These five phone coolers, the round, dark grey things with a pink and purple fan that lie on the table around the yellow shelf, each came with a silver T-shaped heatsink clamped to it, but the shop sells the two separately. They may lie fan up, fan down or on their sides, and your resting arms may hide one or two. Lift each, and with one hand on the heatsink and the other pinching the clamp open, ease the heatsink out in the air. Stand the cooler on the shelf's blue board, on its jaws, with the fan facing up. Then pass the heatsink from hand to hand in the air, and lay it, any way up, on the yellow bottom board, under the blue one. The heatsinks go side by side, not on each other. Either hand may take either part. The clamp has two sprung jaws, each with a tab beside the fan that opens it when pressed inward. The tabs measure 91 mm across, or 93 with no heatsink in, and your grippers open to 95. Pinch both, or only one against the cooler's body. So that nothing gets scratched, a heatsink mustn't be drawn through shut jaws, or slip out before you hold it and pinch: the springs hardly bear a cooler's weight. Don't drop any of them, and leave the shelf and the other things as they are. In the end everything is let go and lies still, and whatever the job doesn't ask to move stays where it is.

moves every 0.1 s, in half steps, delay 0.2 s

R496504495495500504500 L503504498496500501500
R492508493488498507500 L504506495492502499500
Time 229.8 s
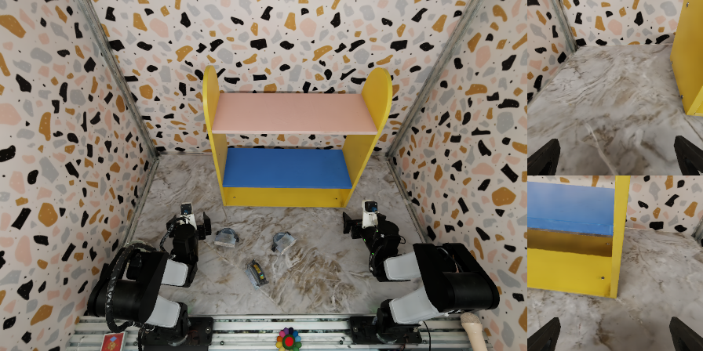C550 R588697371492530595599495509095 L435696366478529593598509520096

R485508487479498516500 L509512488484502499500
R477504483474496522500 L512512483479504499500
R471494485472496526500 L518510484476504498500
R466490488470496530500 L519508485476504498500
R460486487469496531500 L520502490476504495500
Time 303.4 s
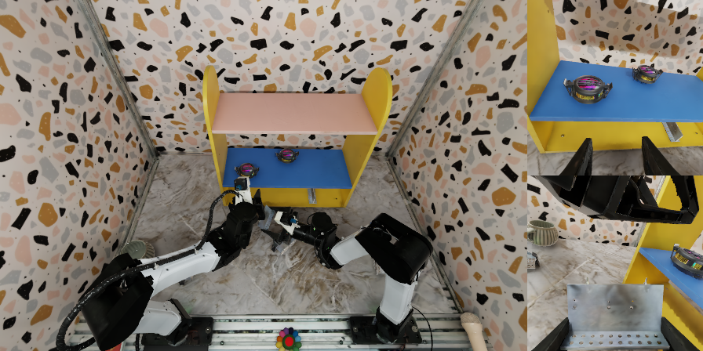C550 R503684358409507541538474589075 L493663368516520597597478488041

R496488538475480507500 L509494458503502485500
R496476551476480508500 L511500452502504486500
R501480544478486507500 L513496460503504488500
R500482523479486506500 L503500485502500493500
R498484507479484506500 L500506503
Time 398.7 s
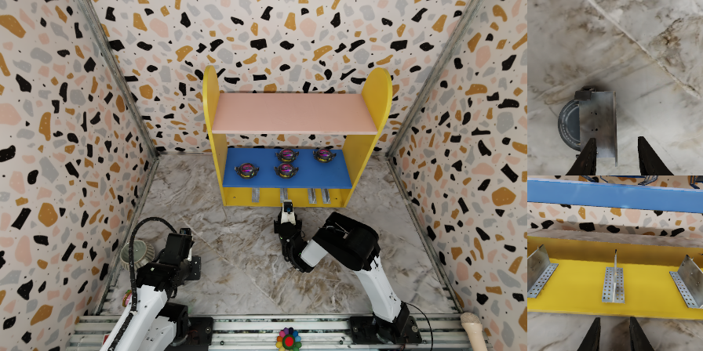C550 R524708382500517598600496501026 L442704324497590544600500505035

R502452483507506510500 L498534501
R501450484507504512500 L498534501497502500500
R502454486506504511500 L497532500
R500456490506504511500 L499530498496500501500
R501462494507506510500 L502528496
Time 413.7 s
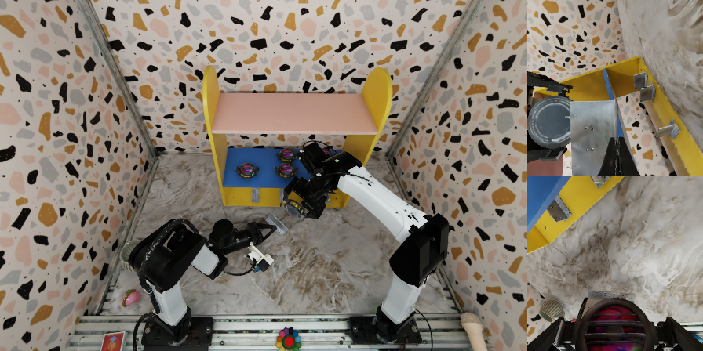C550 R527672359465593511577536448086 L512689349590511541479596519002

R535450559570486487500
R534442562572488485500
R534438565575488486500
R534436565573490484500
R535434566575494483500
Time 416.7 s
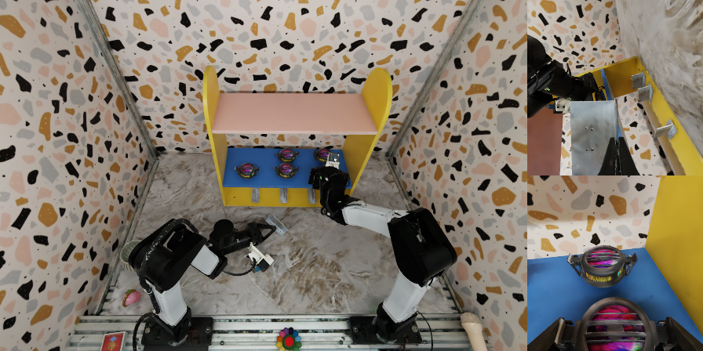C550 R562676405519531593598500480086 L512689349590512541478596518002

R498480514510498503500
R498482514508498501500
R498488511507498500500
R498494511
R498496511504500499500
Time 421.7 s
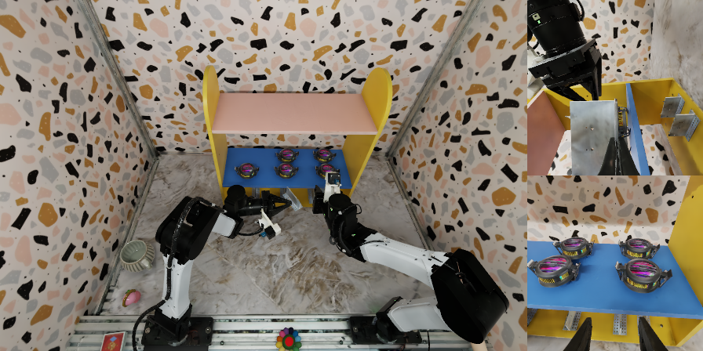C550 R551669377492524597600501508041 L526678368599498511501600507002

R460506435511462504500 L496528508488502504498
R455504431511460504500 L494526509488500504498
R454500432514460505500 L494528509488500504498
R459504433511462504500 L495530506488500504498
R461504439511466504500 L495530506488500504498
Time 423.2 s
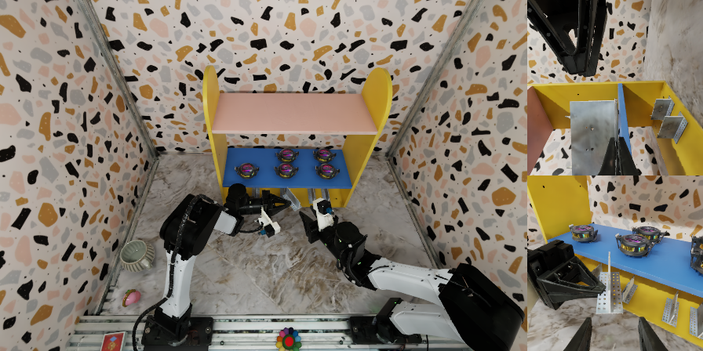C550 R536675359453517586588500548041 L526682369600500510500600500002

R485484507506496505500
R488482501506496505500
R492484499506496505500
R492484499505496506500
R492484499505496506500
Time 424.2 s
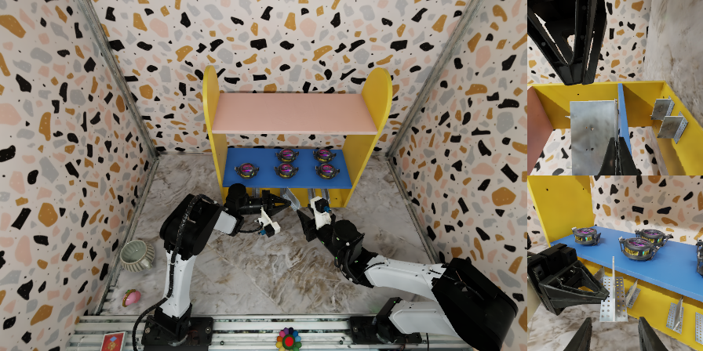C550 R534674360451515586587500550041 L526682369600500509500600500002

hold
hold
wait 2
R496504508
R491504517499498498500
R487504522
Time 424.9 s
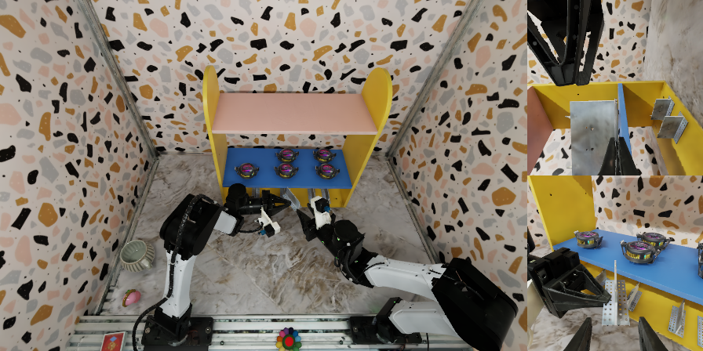C550 R533673360450514586586501550041 L526682369600500509500600500002

R487500522
R490498520
R491500517
R495500516
R495498516
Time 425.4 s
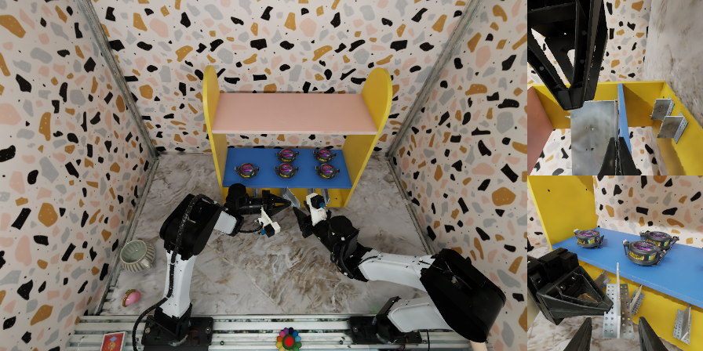C550 R530674364449515585586501551041 L526682369600500509500600500002

R497496515
R497496512
R500496507
R502498506
R502498503
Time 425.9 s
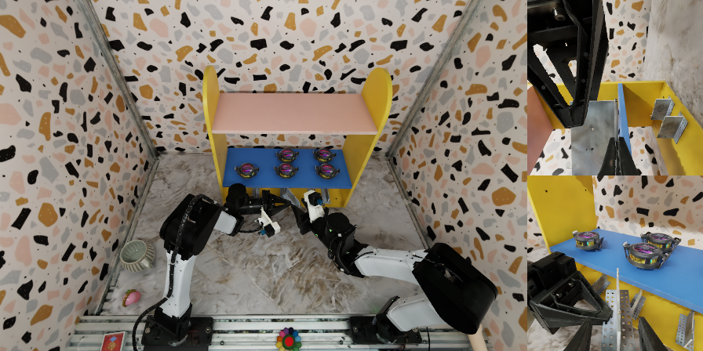C550 R529674366449515585586501551041 L526682369600500509500600500002

R502498503
hold
hold
R501500502502500499460
R501500502500500500460
R500500500500500500482
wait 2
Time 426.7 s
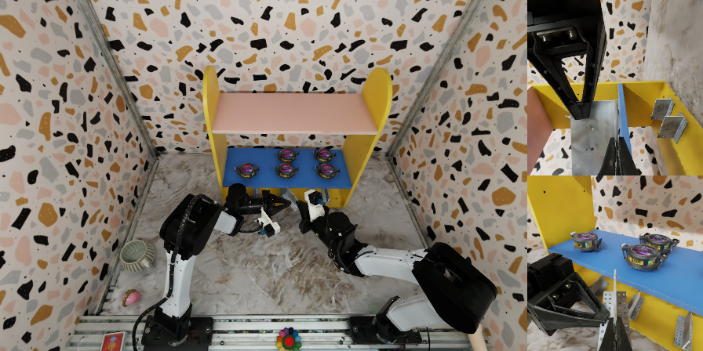C550 R530674367449515585586500551002 L526682369600500509500600500002

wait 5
L500500500500498500520
L500500500500500500520
L502498499500500500515
L500498500
hold
hold
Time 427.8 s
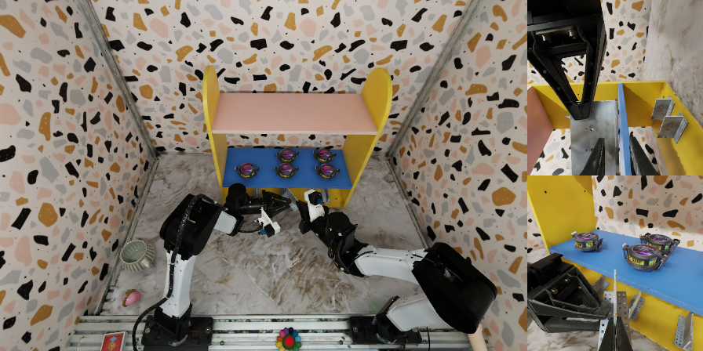C550 R529674367449515585586500551002 L526682369600500509500600500021

L489500498
L478500497
L454500495
L434500490
R504506499500508500499 L438498484
R510510500501516502499 L453488481
R523524500501532504499 L477478480506504498500
R532536499502544506499 L490480480504504499500
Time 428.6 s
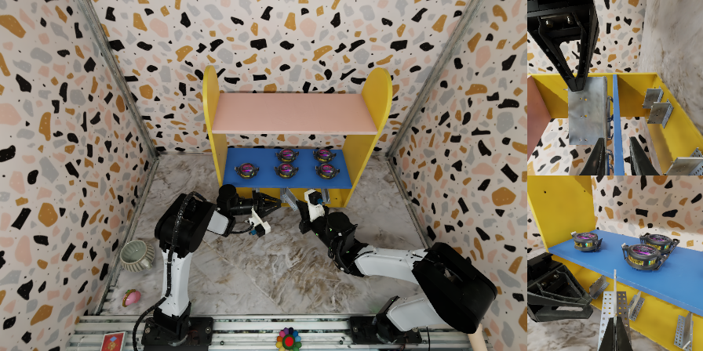C550 R530674367450514585586500550002 L517685371599501512499600498021

R540558503502554506499 L494484482
R546574508501558504499 L493486485
R551578521501560504499 L495488486
R556572530502558503499 L495488486
R549542531505548506499 L496490491
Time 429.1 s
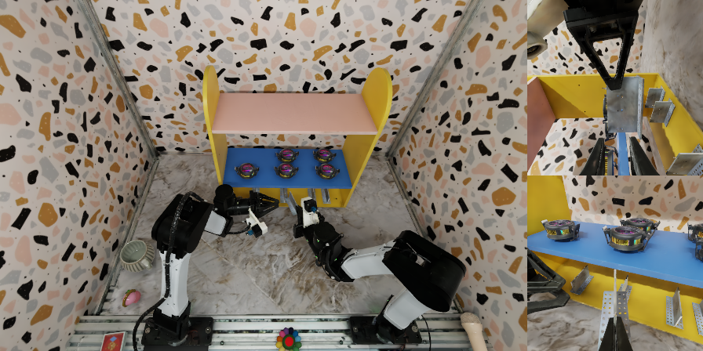C550 R531685368470516594595500530002 L515683370599501511500600499021

R534528542509538508499 L498496494
R526526551509532508499
R522536551505526504499 L497506500
R523540560502520499499 L498504501
R521534567502514499499
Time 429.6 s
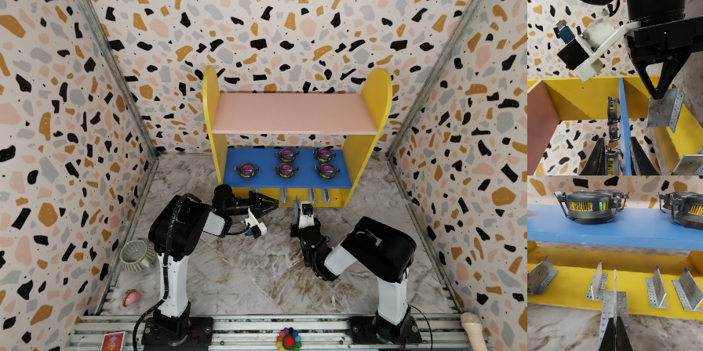C550 R535698375492516598600499508002 L515681368599500510500600501021

R515522556503510500499
R509522551
R504520542
R501520544
R505518536
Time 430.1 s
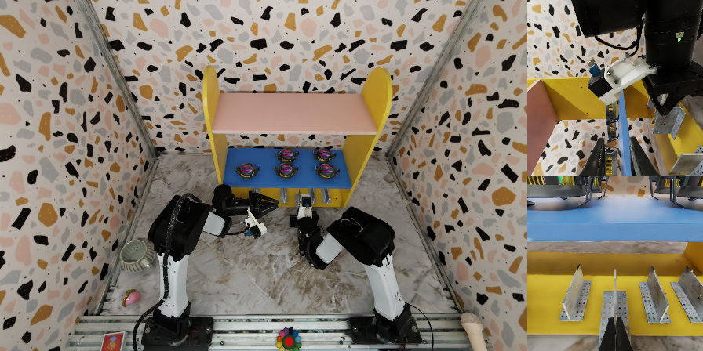C550 R538704387501515599600500499002 L514682368599501510499600500021

R503520528498500497499
R503522520
R503524518
R507528515498500494499
R505526514
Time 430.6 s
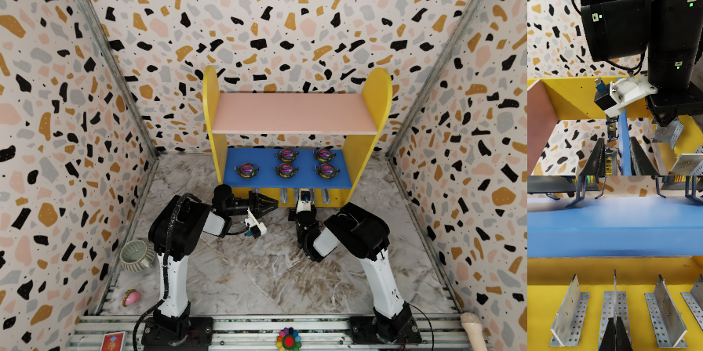C550 R538705394500514599600502499002 L514682368599501510499600500021

R504526512
R503520510
R504514509
R506510505
R506508501
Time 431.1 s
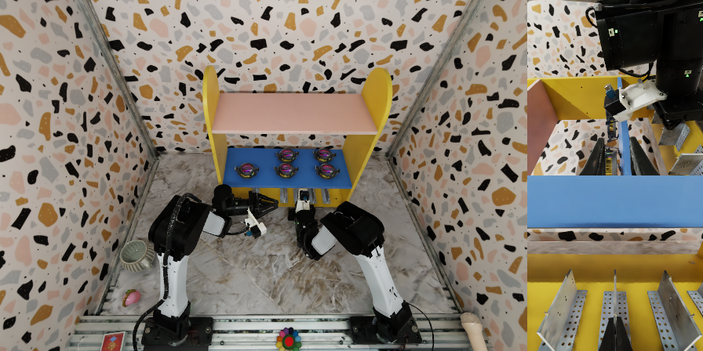C550 R538709396500515599600501500002 L514682368599501510499600500021

R506508501
R506508501
R506508501
R504508499
R504506499
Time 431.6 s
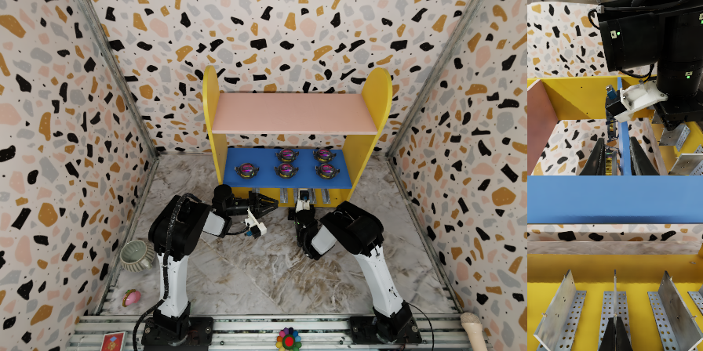C550 R538709396500514599600501500002 L514682368599501510499600500021

R503506500
R503506500
R502506499
R502506499
R502504499
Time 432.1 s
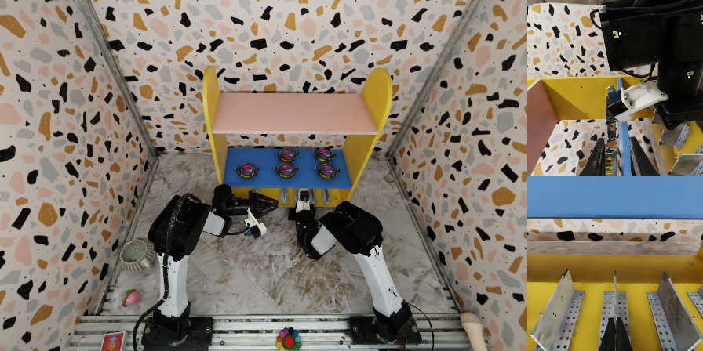C550 R538709397500514599600500499002 L514682368599501510499600500021

R502504499
R502506499
R502506499
R502504499
R502504499
R502504499
R502504499
R502504499
R502504499
R502504499
R502504499
R502504499
R502504499
R502504499498502501525
R502504499498502501525
R500502500500500500517
R500494500
R500492500
R500492500
R500490490
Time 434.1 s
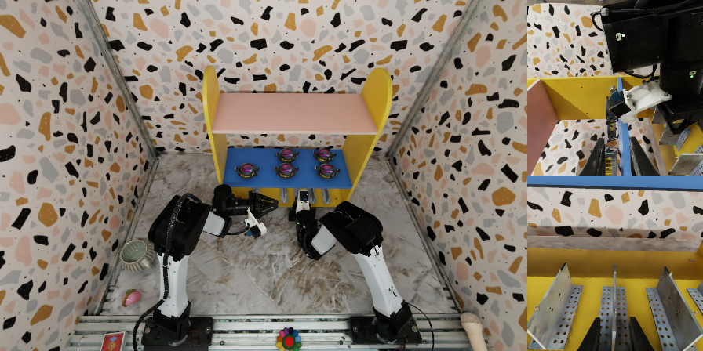C550 R539711396501516599600499499026 L514682368599501510499600500021

R498488481
R499480458
R498470441
R492450433505500506500
R486426442510500510500
R490418457512502513500
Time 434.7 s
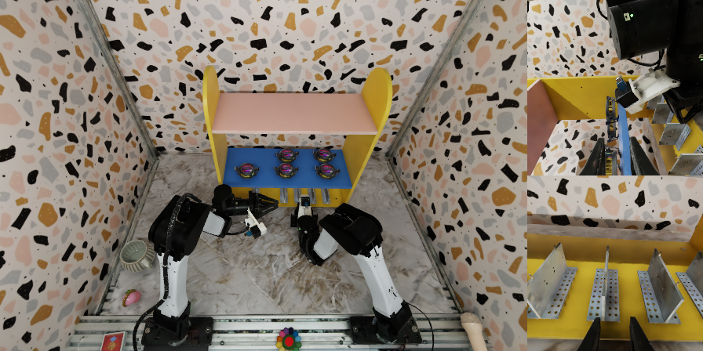C550 R541714390502520598600495499026 L514682368599501510499600500021

R496432465511504512500
R499450468509502508500
R497460472505502506500
R497462477505502506540 L500500500502500499540
R494458479506500508540 L500500500502500499540
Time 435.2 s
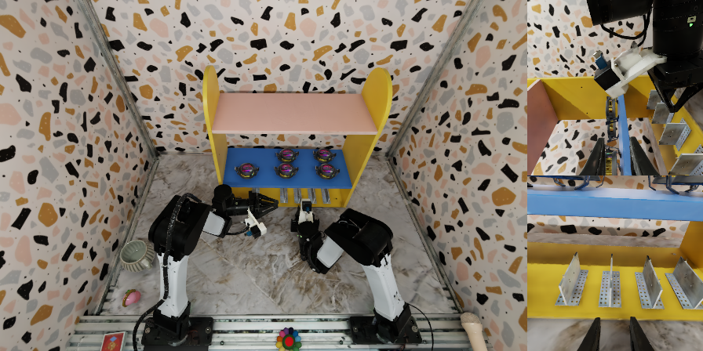C550 R540706382502517599600497499026 L514682368599501510499600500021

R497464480505500506540 L500500500502500499540
R496468478504500505531 L500500500499500498535
R494468479504500505521 L500502500499500498526
R495472484504500505507 L500504500497502500509
R496476488 L500506500
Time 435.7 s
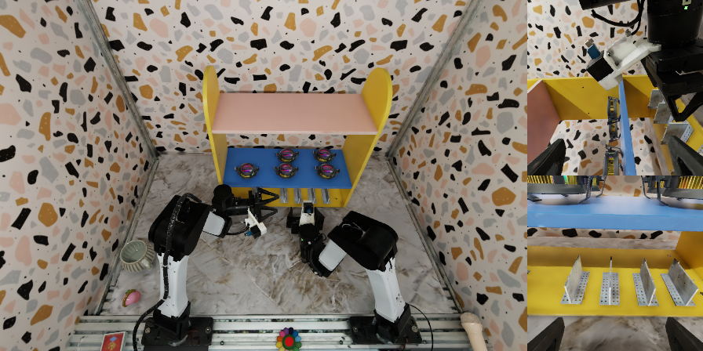C550 R540703379502516599600498498091 L514681368599500510500600501090

R498482491 L500506500
R497482492 L500506500
R497482492 L500506500
R494482492 L500506500
R495482494 L500506500
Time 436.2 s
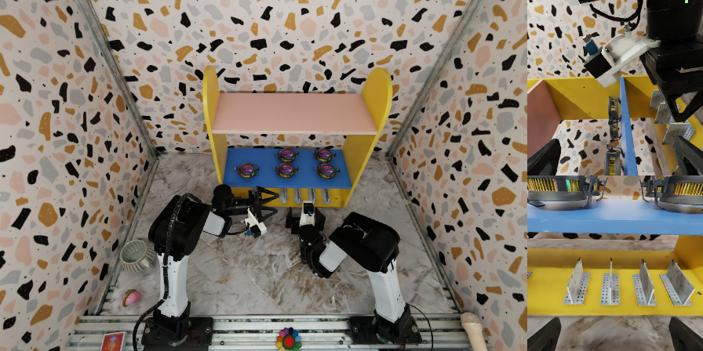C550 R540702378502515599600499498094 L514681368599499510500600501094

R498490497
R500498497
hold
hold
hold
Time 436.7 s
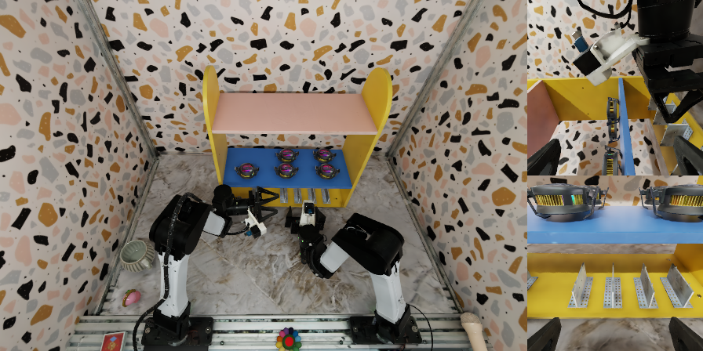C550 R539700377502514599600501498094 L515682368600500509500600500094

hold
hold
hold
hold
hold
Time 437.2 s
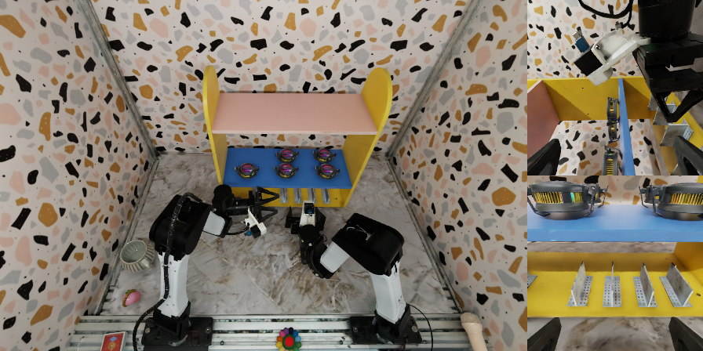C550 R539700377502514599600500498094 L515682368600500509500600500094

hold
hold
hold
hold
hold
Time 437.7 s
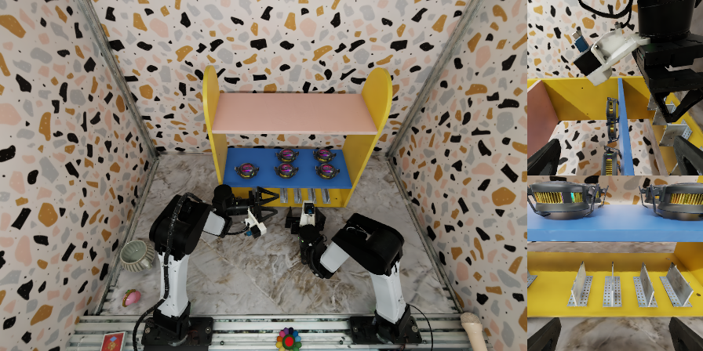C550 R539700377502514599600500498094 L515682368600500509500600500094

hold
hold
hold
hold
hold
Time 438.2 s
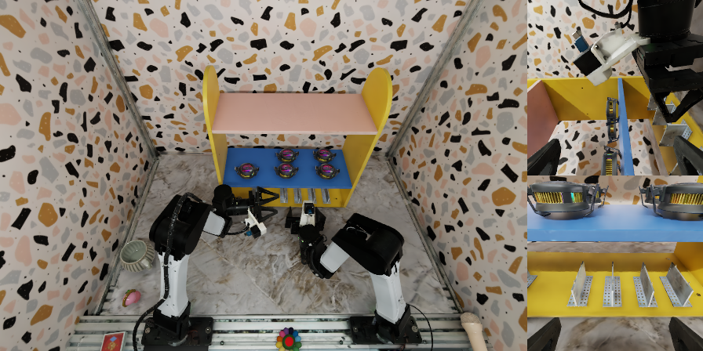C550 R539700377502514599600500498094 L515682368600500509500600500094

done
